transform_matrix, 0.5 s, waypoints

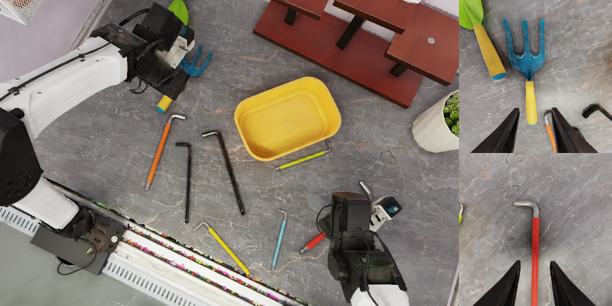R 255 -256 56, 38 -23 -89, -49 -87 1, 45. L 392 251 75, 25 -4 -97, -15 -99 0, 51. Camera 161 -3 752, 19 8 -98, 42 -91 1
right matrix: 0.782 -0.490 0.385 0.255 -0.435 -0.871 -0.228 -0.256 0.447 0.011 -0.895 0.056; gripper: 0.045
left matrix: 0.958 -0.148 0.247 0.392 -0.143 -0.989 -0.036 0.251 0.250 -0.001 -0.968 0.075; gripper: 0.051

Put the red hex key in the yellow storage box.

right matrix: 0.771 -0.502 0.392 0.256 -0.441 -0.865 -0.240 -0.258 0.459 0.012 -0.888 0.056
left matrix: 0.962 -0.125 0.244 0.392 -0.122 -0.992 -0.026 0.257 0.245 -0.005 -0.969 0.063
